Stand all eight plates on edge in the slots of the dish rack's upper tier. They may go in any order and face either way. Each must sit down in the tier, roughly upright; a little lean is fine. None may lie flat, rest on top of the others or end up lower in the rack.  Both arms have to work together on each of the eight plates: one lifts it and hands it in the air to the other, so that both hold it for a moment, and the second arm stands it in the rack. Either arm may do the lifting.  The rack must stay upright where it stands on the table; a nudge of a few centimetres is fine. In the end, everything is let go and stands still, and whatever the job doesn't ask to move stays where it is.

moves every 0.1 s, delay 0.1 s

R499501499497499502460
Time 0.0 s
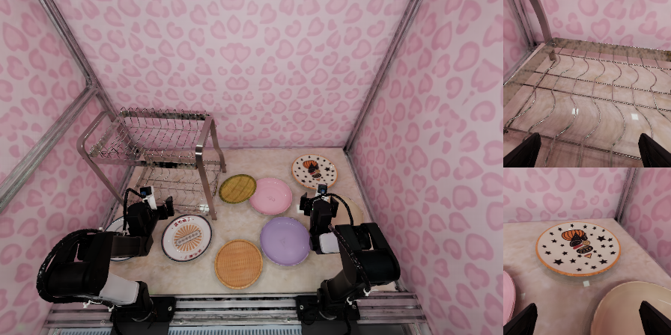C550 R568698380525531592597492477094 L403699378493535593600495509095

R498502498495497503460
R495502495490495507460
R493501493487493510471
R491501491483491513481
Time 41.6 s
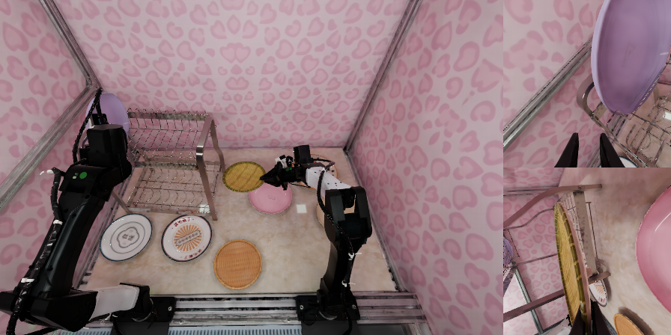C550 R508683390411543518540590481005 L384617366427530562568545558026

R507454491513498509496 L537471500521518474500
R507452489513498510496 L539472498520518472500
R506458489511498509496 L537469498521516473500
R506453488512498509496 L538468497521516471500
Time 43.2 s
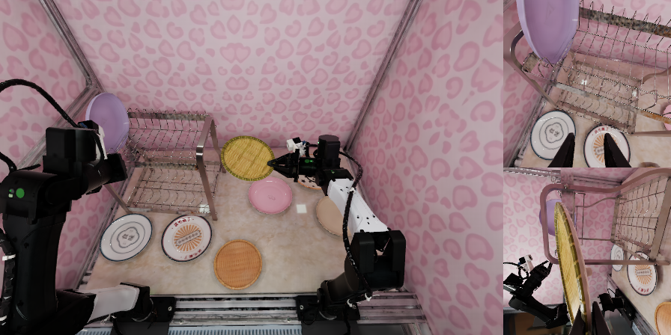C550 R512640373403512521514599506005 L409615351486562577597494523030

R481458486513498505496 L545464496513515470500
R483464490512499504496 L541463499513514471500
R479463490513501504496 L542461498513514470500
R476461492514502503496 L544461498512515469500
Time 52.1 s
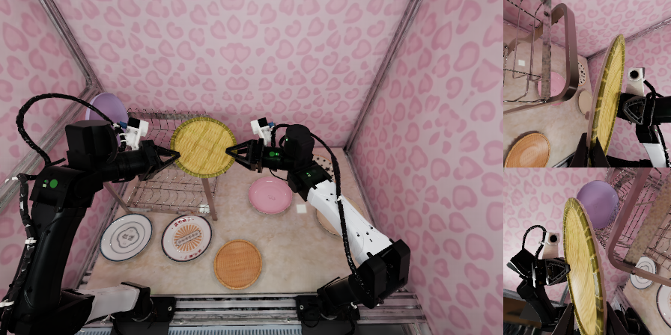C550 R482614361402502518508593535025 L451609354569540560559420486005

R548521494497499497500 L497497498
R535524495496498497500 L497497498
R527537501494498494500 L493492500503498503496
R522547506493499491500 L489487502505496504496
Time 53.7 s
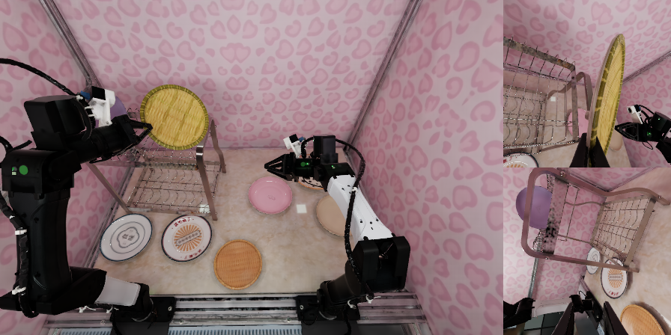C550 R511643372407528525535590526025 L434594365546536581578439483005

R525549507489501488500 L468496516505489515496
R526551506488500488500 L467497516505489516496
R527552505487500487500 L466499517505489517496
R526547504488500488500 L467500515505489515496
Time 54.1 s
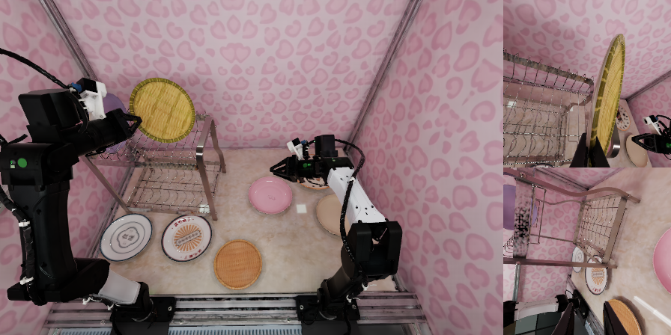C550 R517654377411539525545587521025 L426592370533536587586452487005

R527549502487499488500 L466500515505489516496
R528550501486499488500 L465499518506488517496
R527547500487499489500 L468499518506489516496
R528549499486498489500 L466502520505489517496
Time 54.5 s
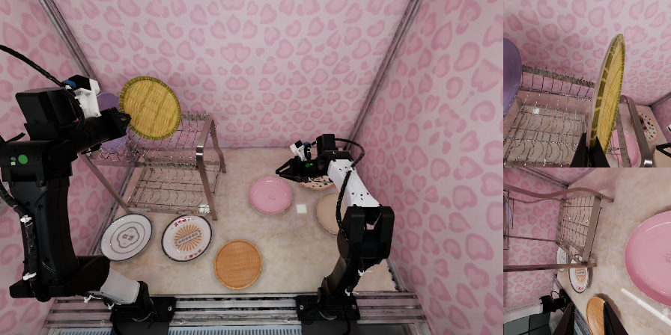C550 R524666383417551523555582517025 L416593375518537591594467495005

R528549498485498488500 L465501520505488518496
R526544497486498489500 L467499518506489517496
R527547496485498489500 L466500517506488518496
R528549495484497489500 L465501516505488519496
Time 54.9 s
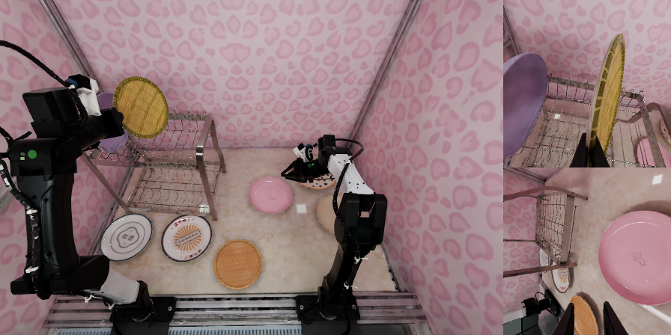C550 R531676388424561520564576513025 L408596380504537593598482503005

R526545495485497490500 L467497510506488518496
R526548493484497490500 L467493506507488518496
R525549491483496489500 L466493504508488519496
R523545491484497490500 L468491501508489518496
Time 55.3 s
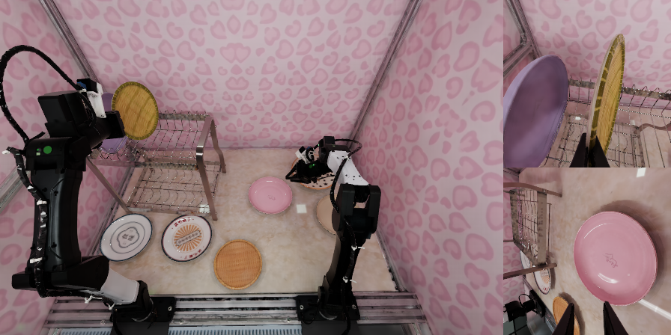C550 R537686392430569516571570511025 L401602386492538592599497510005

R522544489483497491500 L471489499508489517496
R519540485483497492500 L475486498508490515496
R517536486484497493500 L478486496507490514496
R515533483485497495500 L479486495507491512496
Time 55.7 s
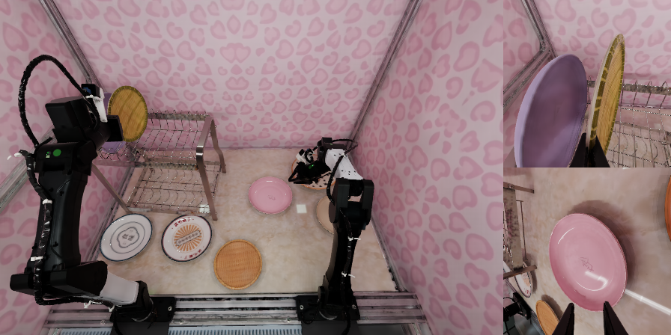C550 R541696396437577511578562509025 L394606388479535592598512517005

R513529481485498496500 L481486494506492510496
R511524479485498498500 L485486493506494507496
R510522480486499498500 L484486493506493506496
R510521480486499498500 L482488494505492506496
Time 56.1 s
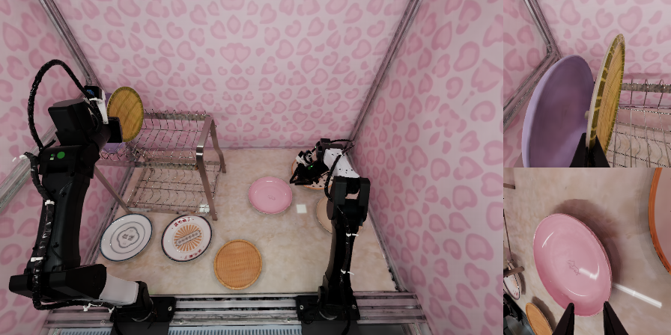C550 R544701398442581508581558509025 L392607389475531592596521519005

R509522479486499499500 L481489494505491507496
R509523479486499499500 L479490494505490507496
R508523479485498499500 L478491494505489507496
R508521479486499499500 L478490494504488506496
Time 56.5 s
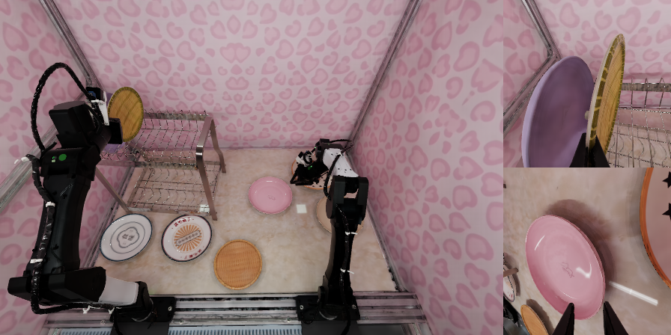C550 R545704399444583506583556508025 L392607389475529592595524518005

R507517478487499500500 L478490494504488505496
R505515475487499501500 L478490493503488504496
R505514475487499501500 L478490493503488504496
R505514475487499501500 L479490493503489504496
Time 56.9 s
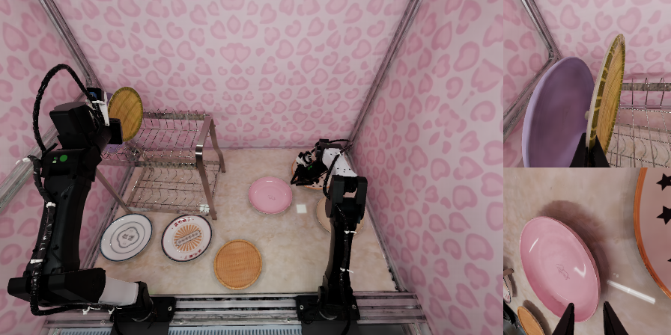C550 R546705400445583506584554508025 L391607389474528592595525519005

R505514475487499501500 L479491493503489503496
R504514477487500501500 L481491494503490503496
R503512479488500501500 L492495496502495501496
R501508484491500501500 L505499499
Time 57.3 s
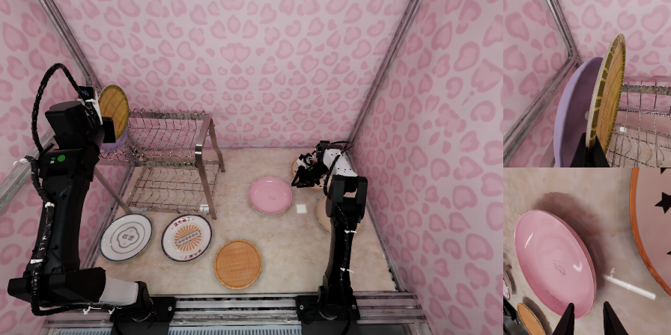C550 R547707397445584502583555506025 L384604387461525589590529532005

R499502489495500501500 L510501501500505498496
R499499495 L510502501500505498496
R499498499 L509501500500505498496
R499496502 L508501500500504499496
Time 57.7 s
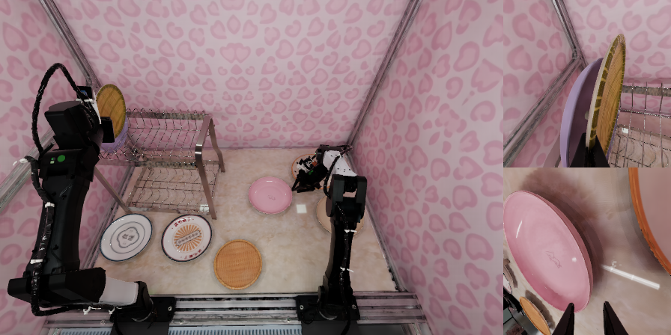C550 R547710393444583495583556502025 L383604387460524588590529533005

R500496502 L506501501500503499496
R500496502 L504502501
R499496502 L502502501
R500496502 L501502501
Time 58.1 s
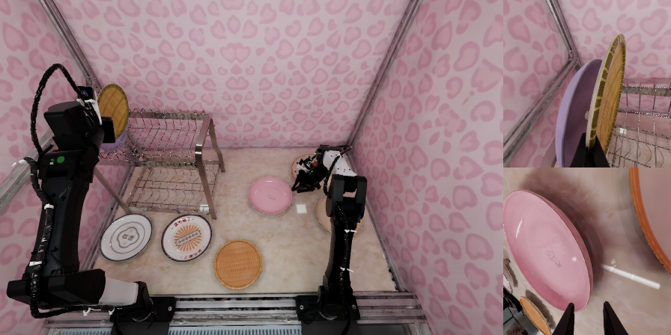C550 R547710393444583495583556502025 L385604387463524590591529530005

R500496502
R499496502
R500496502
R500497502
R499499502 L499502499
R499502502 L498502498500499499496
R496509501502500501500 L496502496500498498496
R493515501 L495501493501497497496
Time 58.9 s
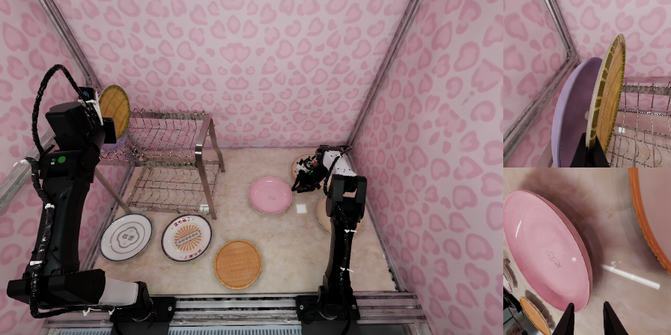C550 R547710393444583495583556502025 L385605387463525590591528530005

R489517501 L494502492501497497496
R486515504 L494505493501497498496
R485514504 L494508495501498498496
R482514504 L494510498
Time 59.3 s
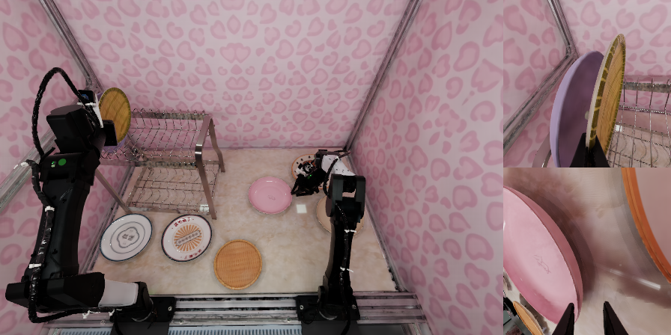C550 R546716392445583496583556502025 L385607386463526589592525530005

R484511504 L493508499502498498496
R488508504 L493506500503498498496
R491505503501501502489 L493504499504498497496
R493504501500501502489 L493503499504499497496
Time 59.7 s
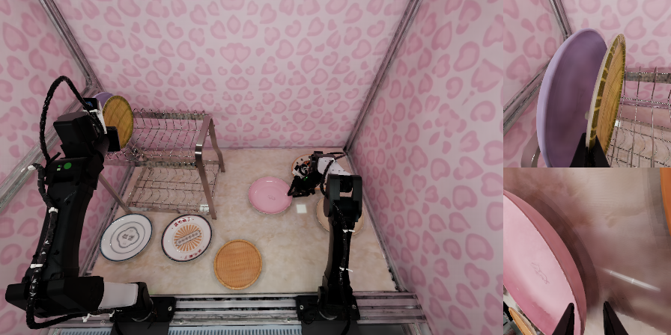C550 R543719393445583497583555503023 L385614386463530588592524531005

R493503500499500502493 L493500499504499498496
R494503500 L494498499504499497496
R495503500 L494498499504499497496
R495503500 L494499499504499497496
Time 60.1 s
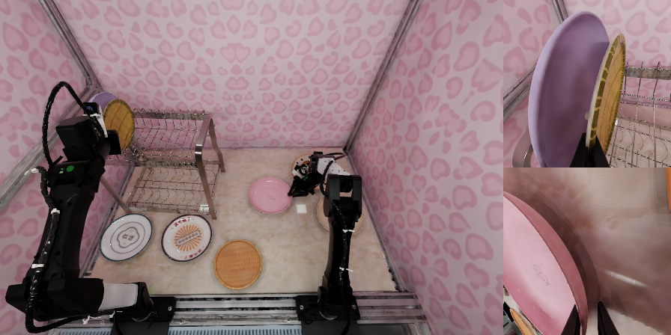C550 R543719393444583497583556503014 L384617386463530588593522531005

R496503500 L494500499504499497496
R498503500 L494501499503499497496
R499503500 L494502499502499497496
R500503500500500500486 L495502499
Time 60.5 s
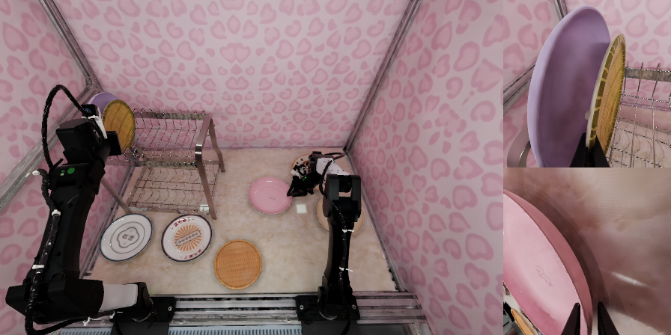C550 R541719393443582497582557503014 L384618386464530589593518531005

R500503500500500500486 L495501499
R500503500500500500495 L495501499
R500503499499500500495 L496500499
R500503499499500500495 L496501499
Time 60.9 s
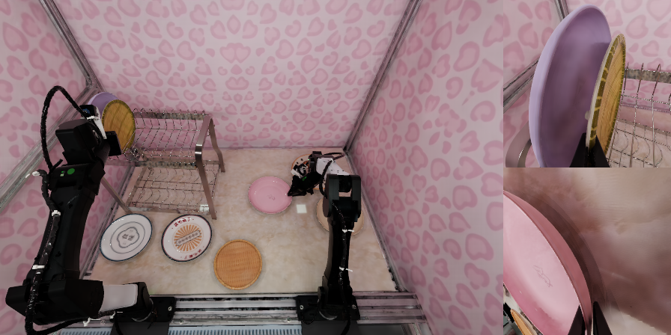C550 R541719393443582498582557503006 L383618386465529589593516532005

R500503499 L496501499
R500502499 L496500499
R500502499 L497500500
R500502499 L498500500
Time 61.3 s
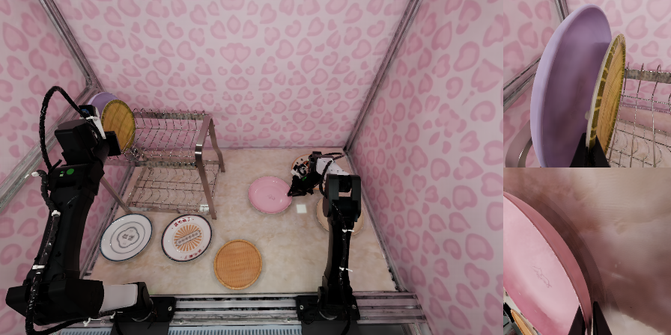C550 R541719393443582498582557503006 L383618386465529589594515532005

hold
hold
hold
hold
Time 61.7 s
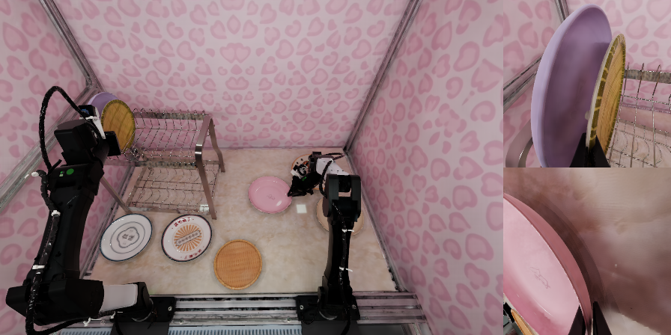C550 R541719393443582497582557503006 L383618386465529589594515532005

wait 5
R500495499 L499501500499500501514
R500488499 L499500499500500501512
R501473500 L501500496500500500509
R501459501 L504500493
R501461502 L505501494
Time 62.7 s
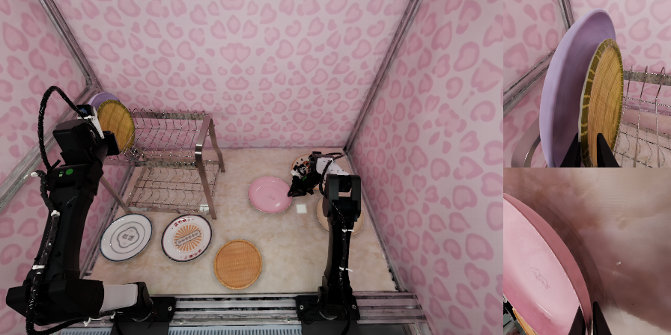C550 R541719393443582496582557502006 L382617385464528589593515533017

R500455500502500499495 L508500484
R499449496 L511500476497501500500
R499448498503500498495 L512502475496502499500
R494444493507499500495 L516504470494502498500
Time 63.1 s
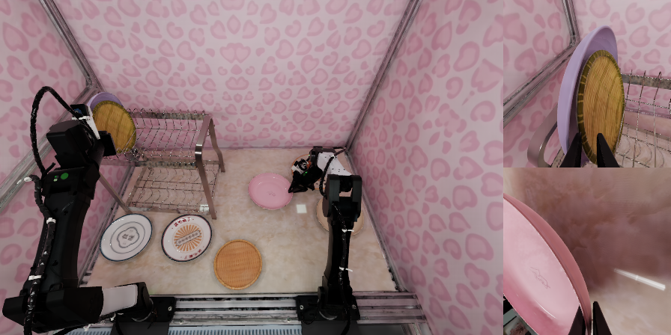C550 R541711394443582495582557501006 L382612380462524590593515535017

R490443486508498502495 L521508469492503496500
R490447485509498503495 L521512475491504495500
R487449484510497504495 L528512477491504492514
R484454481511497506495 L536513479490505490514
